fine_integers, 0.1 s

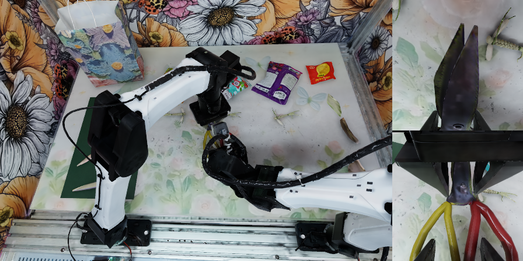R 242 9 90, 79 30 -53, 37 -93 2, 46. L 314 32 94, -4 -2 -100, 41 -91 0, 36. Camera -20 30 702, 45 7 -89, 3 -100 -6
24229,902,8953,-25582,-4959,-14318,4575,31433,3211,9380,30621,6517,-700,3579

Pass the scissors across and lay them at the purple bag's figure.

24355,780,8551,-25500,-4938,-14107,4570,31426,3218,9369,30622,6510,-691,0
